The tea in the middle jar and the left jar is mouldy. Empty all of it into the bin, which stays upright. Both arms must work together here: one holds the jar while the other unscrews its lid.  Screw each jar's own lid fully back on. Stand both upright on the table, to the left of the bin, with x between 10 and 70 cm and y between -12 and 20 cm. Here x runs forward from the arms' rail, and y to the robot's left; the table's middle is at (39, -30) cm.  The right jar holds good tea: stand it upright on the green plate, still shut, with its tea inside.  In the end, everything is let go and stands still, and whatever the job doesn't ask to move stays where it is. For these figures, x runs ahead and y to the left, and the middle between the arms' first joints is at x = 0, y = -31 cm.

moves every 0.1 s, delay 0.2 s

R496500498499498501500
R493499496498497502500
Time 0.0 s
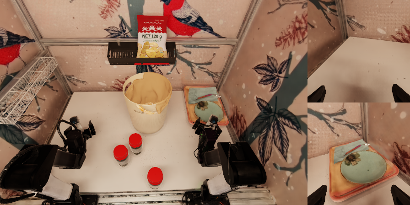C547 R579674373541515590591506458094 L400677370466516593594508534094

R482497490495492505500
R473497484493488508500
R464500478489485510500
R461510473484484511500
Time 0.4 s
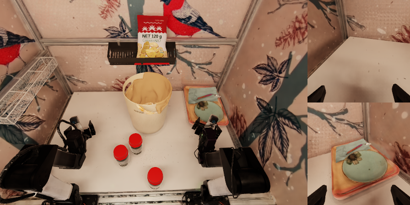C547 R577672371537516591592507461094 L400677370466516593594508534094

R466519476482487509500
R468522473480488508500
R468519472480488507500
R467510470482488507500
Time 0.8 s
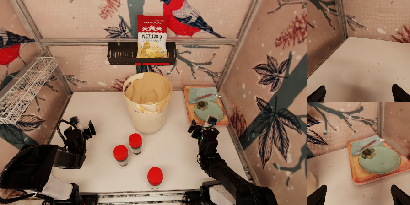C547 R567668364521524595596513475094 L400677370466516593594508534094

R468504468484490506500
R468506466483491505500
R470507463483491504500
R484507472487496502500
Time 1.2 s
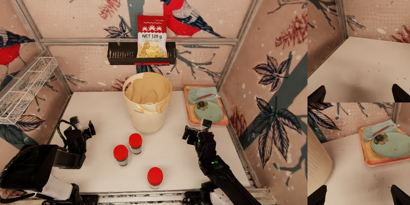C547 R555668355505538593598516488094 L400677370466516593594508534094

R487505472488498501500
R485502470488498500500
R478498465488496501500
R488495475492500501500
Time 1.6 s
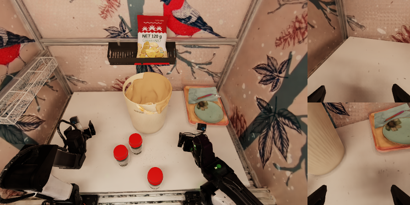C547 R547669345494549587598518497094 L400677370466516593594508534094

R492497475492501500500
R491498472492501499500
R483496467491499499500
R492496477493502499500
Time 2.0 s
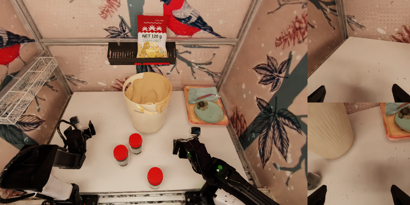C547 R538668336486557581598519504094 L400677370466516593594508534094

R496497478493504498500
R495497476493503498500
R484494468493499498500
R492495478495502498500
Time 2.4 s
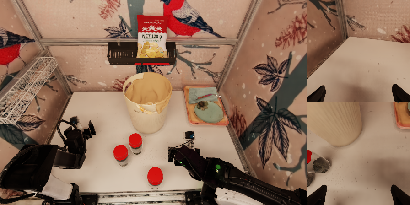C547 R531667327481564574598519509094 L400677370466516593594508534094

R494496479495503497500
R493495478495503496500
R485493471494499496500
R492494480496501497500
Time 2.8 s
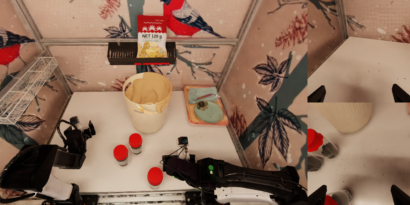C547 R524667317477571567597517514094 L400677370466516593594508534094

R493495481496501496500
R491494477496499495500
R484493471494495494500
R490496479496497494500
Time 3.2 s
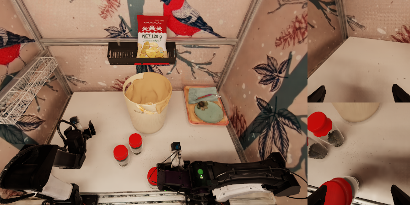C547 R518666308477576561597514518094 L400677370466516593594508534094

R494498483496497492500
R495496485496496492500
R493495483496495491500
R494497485497495492500
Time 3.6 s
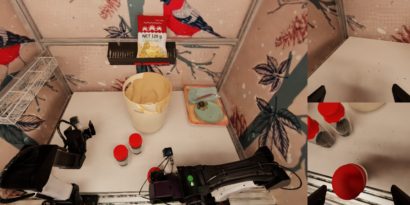C547 R512665300478580556597510524094 L400677370466516593594508534094

R498497488498496492500
R500497492498495492500
R501496494499495491500
R501496494499494491500
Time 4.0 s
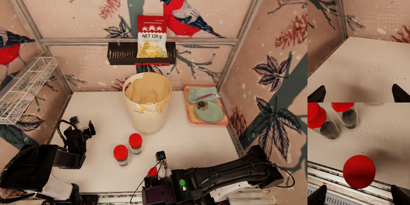C547 R507664295479583551596506529094 L400677370466516593594508534094

R501496494500493490500
R502496495500493490500
R503496497501493491500
R504496498501494491500
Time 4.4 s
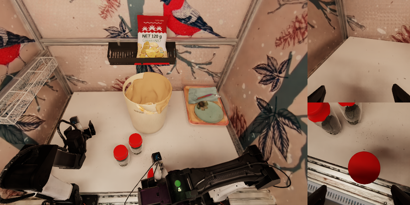C547 R505664293481585548594502533094 L400677370466516593594508534094

R505496500502495492500
R506497500502496493500
R507497501502497495500
R507497501502498495500
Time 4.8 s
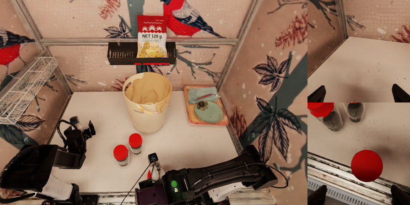C547 R504663292483586547593498537094 L400677370466516593594508534094

R506497501502499496500
R506497501501499496500
R505498502501499497500
R504499502
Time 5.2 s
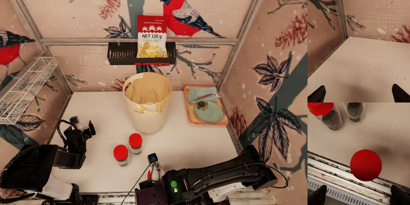C547 R505663292484586547592496538094 L400677370466516593594508534094

R502500501
hold
hold
hold
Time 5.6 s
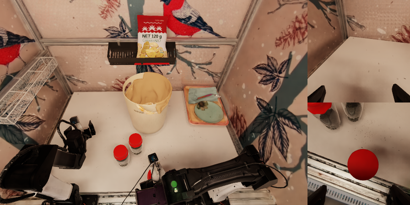C547 R506663292485587548592494539094 L400677370466516593594508534094

hold
R502508506
R504517510
R502531514
R499536515
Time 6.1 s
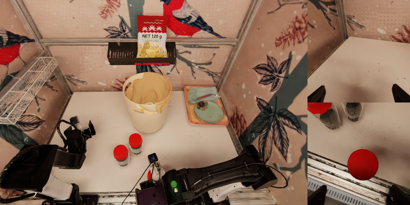C547 R506664292486587548592493539094 L400677370466516593594508534094

R494526510500499503500
R490522507499499505500
R489520506499499505500
R492522507499499503500
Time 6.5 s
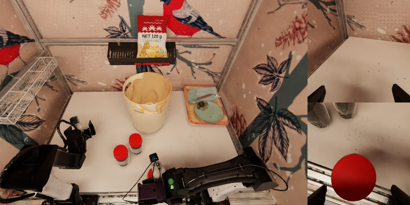C547 R508673297489586549592490538094 L400677370466516593594508534094

R494520505
R494518504
R495517503
R496515503
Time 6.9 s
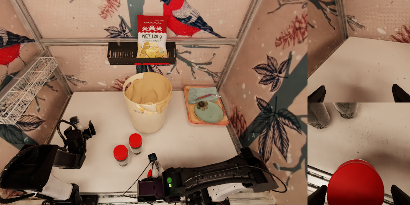C547 R506678299487586549592491539094 L400677370466516593594508534094

R497515503
R497513502
R498513502
R498512502
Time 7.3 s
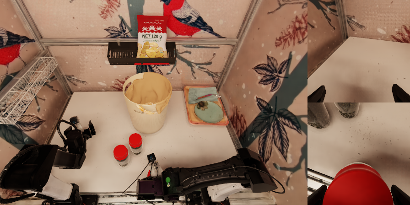C547 R505681300487586549592492539094 L400677370466516593594508534094

R500511501499500501460
R500509500499500501460
R501507500499500501460
R501507500499501501460
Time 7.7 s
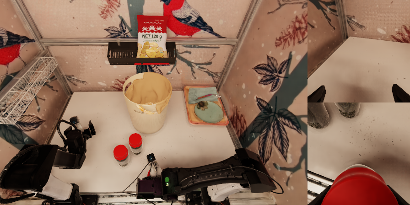C547 R505683301486586549591492540075 L400677370466516593594508534094

R501507500499501501460
R501507500
R501507500
R501507500
R501507500
R501507500
R501507500
R501507500
R501507499
R501507499
R501499500 L501499500499501500500
R501492500 L502499499498502500500
R507479503497501500490 L505497498495504499500
R512466506496501499490 L507495497493506499500
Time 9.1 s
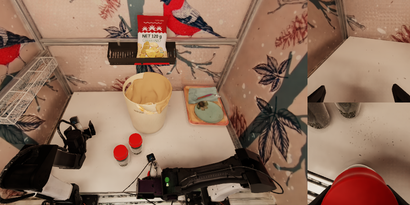C547 R504683301486586549591492540075 L400677370466517592594508533094

R510467506 L506497498493505499500
R520473511497501499490 L507499498491506499500
R531483516495500495490 L508503496488507499500
R536486520494501494490 L509500495487508499500
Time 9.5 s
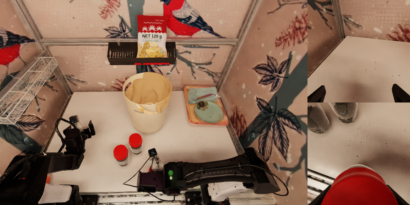C547 R506676303487587547592493538075 L402675369470520593595508529094

R536487522494499496490 L510498494488508499500
R534490522494497497490 L510501493486508499500
R532492524494496498490 L511503491485508499500
R524496516495495498490 L508504492488507499500
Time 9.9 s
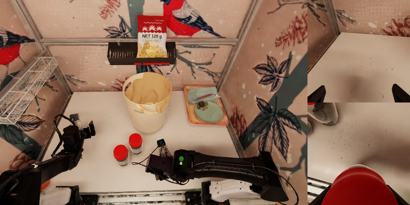C547 R517672312494590543594490533075 L405673368477528593597508521094

R522499516495493498490 L509502491488507500500
R522499519495493499490 L510501490488507500500
R526498526495495500490 L512496490488508500500
R518497519497494501490 L511495492491507500500
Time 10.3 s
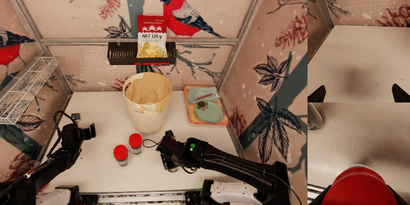C547 R526670320497592539594489532075 L408673365484539591599508514094

R514496521498492503490 L512497490490507500500
R512494526498492504490 L514499488489507500500
R516493534499494505490 L517495487488508500500
R508492529501493505490 L513494489491507500500
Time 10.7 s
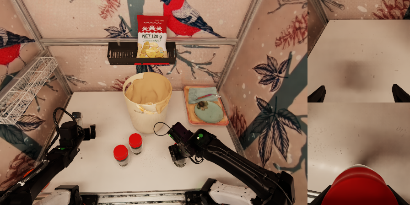C547 R536671328500594533594488532075 L410672363489548587599509508094

R506490531502491506490 L513495488490507500500
R508489534503492506490 L514497486489507500500
R512489542503494506490 L518495485489508500500
R508490535504494505490 L514494488491506500500
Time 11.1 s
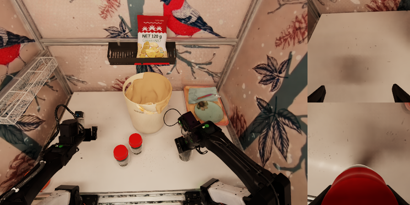C547 R543671336500596529594490533074 L415671360495556583600508501094

R507490535504493505490 L514495486491506501500
R509489537504494506490 L514495485490506501500
R514489543504495506490 L517494484489507501500
R510490536505495505490 L513494487491505500500
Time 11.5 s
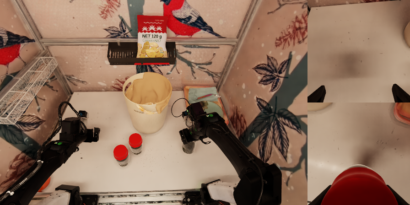C547 R549671346498596527594492534074 L420670357500563578599508493094

R508490535506494505490 L513496486490505500500
R510490537506495506490 L515498484489505501500
R515489544506496506490 L519497483488505501500
R512490537506497505490 L514497486490504501500
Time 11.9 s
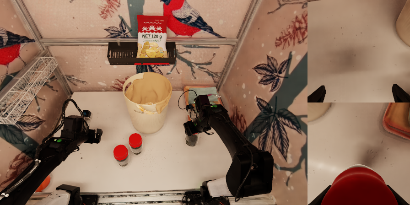C547 R555670357496596527594494535074 L425668353505569572599508486094

R511490536506496505490 L512499486489503501500
R512489537506496506490 L513500485489503501500
R517489543506496506490 L517498484488503501500
R512492533505497505490 L513498486490503501500
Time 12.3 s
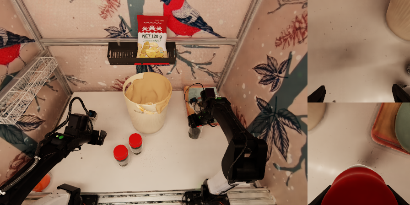C547 R561669367494596528594496535074 L431668350509576564597506479094

R511492531505496505490 L511498486490502502500
R513491532505496505490 L512499485489502503500
R519490540506497505490 L516498484488503503500
R515492531506498505490 L512498487490502503500
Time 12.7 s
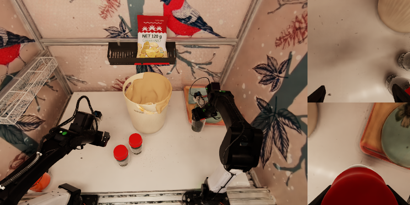C547 R568668378492595530593497536074 L436667346512582556596505473094

R514493528506497505490 L509499487490501503500
R515492529506496505490 L510499485489501504500
R521489537508497504490 L515499484488502504500
R517492530507497504490 L511498487490502504500
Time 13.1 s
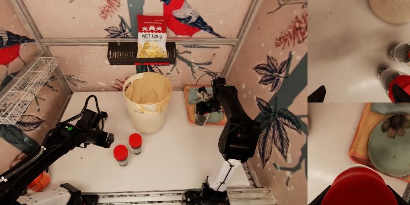C547 R575668388490594533593497536074 L442667343514587548594503467094

R518493526506497504490 L509499486490501504500
R520492526507497504490 L510499485489501505500
R526491531509497504490 L514499484488503505500
R520492524507498503490 L510499486490502504500
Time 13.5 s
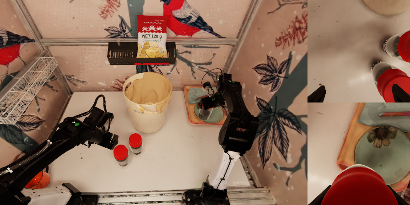C547 R583667397490592538593496536074 L448667340513591539593502463094

R521497522507497503490 L511500484488502505500
R522501522508497503490 L514499481486503506500
R518501520508497503490 L514498483487503506500
R514511516507497503490 L513499481486503507500
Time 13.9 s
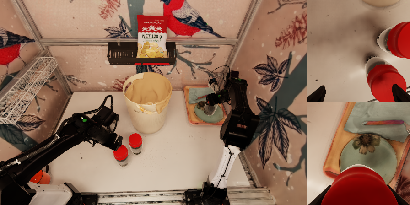C547 R592667404490590542594494535074 L453667338511595530591502459094

R507515515507497502490 L510498480485503507500
R501515514508497502490 L508498481486502507500
R498518512506497503490 L505499482488502507500
R498515511506498503490 L500499484490501506500
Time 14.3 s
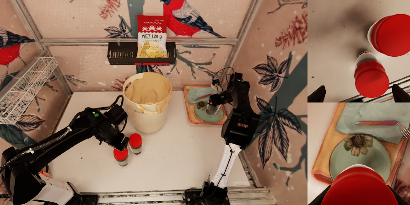C547 R598671407490589544593493535074 L460666335509598520589501454094

R499509512507498502490 L499498486491500505500
R499508511507498503490 L498498488492500505500
R498506509506498503490 L498499489493500505500
R498504509506498503490 L498499490494500504500
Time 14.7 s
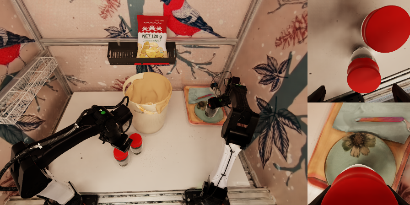C547 R598678407489589544593493536074 L463666333506599513587501452094

R498504509505498502490 L498499490494500504500
R498505508505498503490 L498498491494500504500
R498505508505498503490 L498498491494500504500
R497505507504499503490 L497499492495500504500
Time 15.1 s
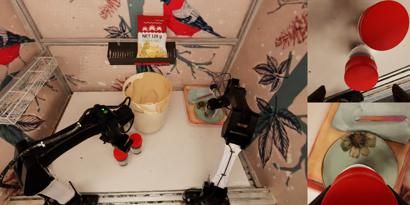C547 R598680408489588545593493536074 L464666332505599510587500451094

R497502506504499503490 L496499492495500504500
R497502505504499503490 L496499493496499503500
R497502505503499503490 L496499494496499503500
R497502503502499503490 L496499494497499503500
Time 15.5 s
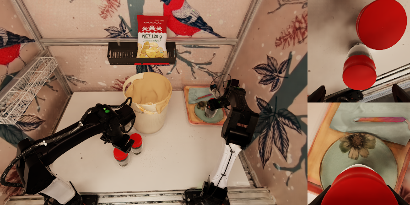C547 R598681409489588547593492536074 L464666331504600508587500450094

R497502502502499503490 L496499494497500503500
R497502502502499503490 L497500496
R497501501 L498500498
R497501500
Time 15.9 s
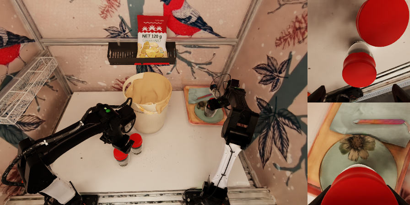C547 R598681409488587548593492536074 L464666330502600506587501450094

R497501499
R497501499
R497501499
R498501499
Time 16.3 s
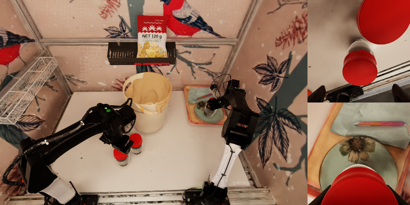C547 R598681410487586550593493537074 L463666329501600504587501450094

R499501499
R499501498
R499501498
R499501499
R499501499
R499501498
R499501498
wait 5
R500501499499500500520 L501509500
R500501499499500500520 L501518499
R500500499499500500518 L500526498
R502498502 L500530497
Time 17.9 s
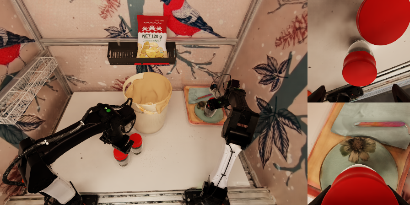C547 R597681409486586549593494537084 L464667330502600505587501450094

R504496506503500498500 L501524499
R504496507503500498500 L502520500
R506485500503500498500 L502513500
R508474494503500498500 L501510499
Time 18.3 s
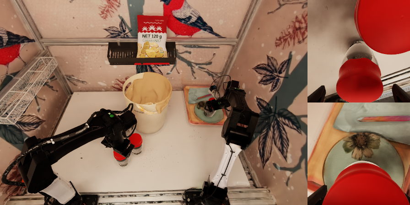C547 R597682408485587546593496537093 L463675329500600503587501450094

R506474494503500498500 L500506498
R508466491503500498500 L499505497
R507459491505500498500 L498504497
R507454491505500498500 L497504496
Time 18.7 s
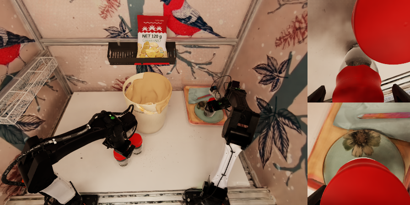C547 R597682406485588545593497537093 L464677330502600505587501450094

R505458493505500498500 L497504496
R504463493505499498500 L497503496
R502469493504499498500 L497501497
R502471492504499499500 L498500498
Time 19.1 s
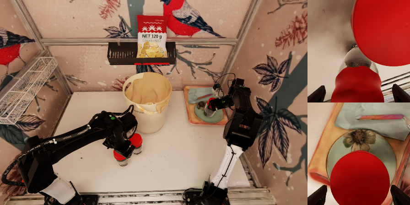C547 R599676404486588546593496536093 L464678329502600505587501450094

R503470494504499498500
R504468495505500498500
R504467495505500498500 L501498500
R503467494505500498500
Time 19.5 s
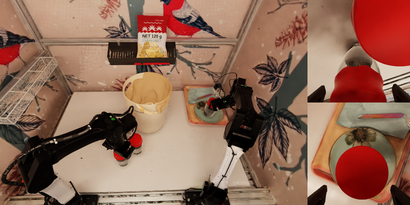C547 R600674402485588545593497537093 L464678329501600504587501450094

R503470496505499498500
R502473497505499498500
R501476499505499498500
R501477499505500498500
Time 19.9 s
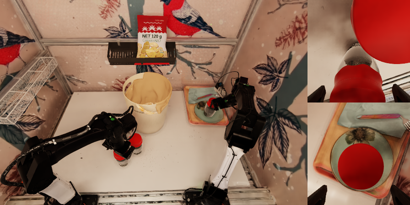C547 R600671401485588545593497537093 L464678329501600504587501450094

R502477499505500498500
R502477499505500498500
R501479500505500498500
R501486501504500499500
